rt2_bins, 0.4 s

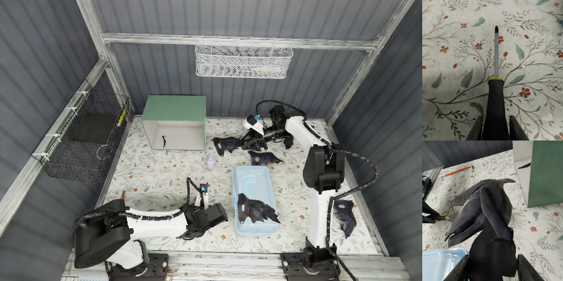R 432 -96 170, -7 88 -47, 97 -5 -24, 46. L 195 82 48, 64 -8 -77, -12 -99 0, 24. Camera -114 58 877, 62 -1 -78, -1 -100 1

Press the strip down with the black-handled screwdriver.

0 128 128 128 128 128 128 156 131 138 139 143 133 138 217
